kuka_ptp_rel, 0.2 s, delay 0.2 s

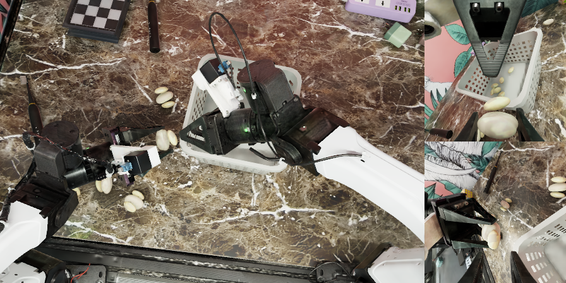R joints 41 86 57 -12 -35 26, 251 32 182, 11 84 -54, 55 -50 -67, 29. L joints -20 64 18 24 40 48, 245 91 153, 42 -86 -28, -82 -23 -53, 41. Camera -10 -7 883, 33 0 -94, -1 -100 -1

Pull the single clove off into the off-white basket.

R: PTP_REL {A1 -0.12, A2 -0.12, A3 0.00, A4 -0.13, A5 -0.12, A6 -0.05}
R: GRIP(29.5)
L: PTP_REL {A1 0.12, A2 0.00, A3 -0.09, A4 0.06, A5 0.04, A6 -0.03}
L: GRIP(0.0)
